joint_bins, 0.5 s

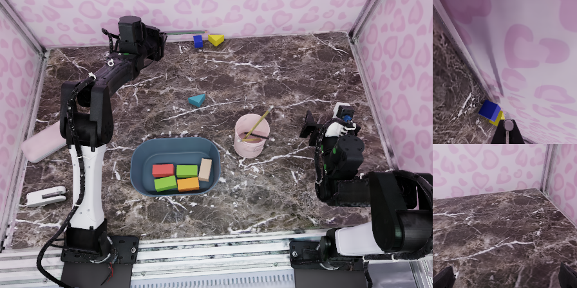R joints 0 89 13 65 2 3, 369 -310 110, 98 -4 -21, -5 -100 -5, 94. L joints -6 144 112 6 15 -87, 678 190 87, 83 -35 -44, 43 -9 90, 5. Camera -47 -10 851, 40 1 -92, 3 -100 0

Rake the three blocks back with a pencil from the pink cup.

128 128 128 128 128 128 254 128 140 149 123 127 129 0
